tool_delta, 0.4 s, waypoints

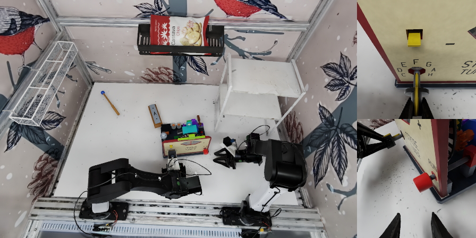R 182 885 349, -90 42 12, 26 29 92, 38. L -27 865 324, -10 49 86, 99 0 11, 11. Camera 932, 0 84 54, 100 0 0

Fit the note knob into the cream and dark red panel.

R500500500500500500501 L504500508500501500489
